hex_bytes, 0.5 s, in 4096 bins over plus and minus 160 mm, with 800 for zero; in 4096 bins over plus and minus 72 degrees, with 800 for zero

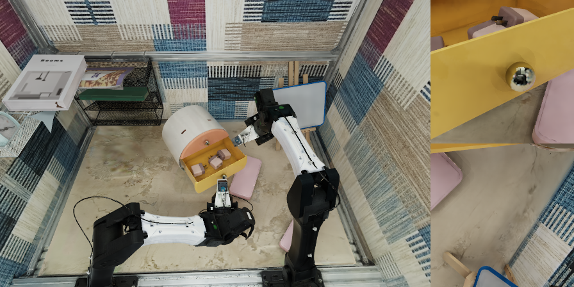R 153 676 599, -11 87 48, -49 -47 74, 59. L 23 763 384, -2 35 94, 100 0 2, 21. Camera 889, 0 78 63, 100 0 0

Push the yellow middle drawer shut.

8017FD80280380180054B9135C9B3E7F47F8814C64
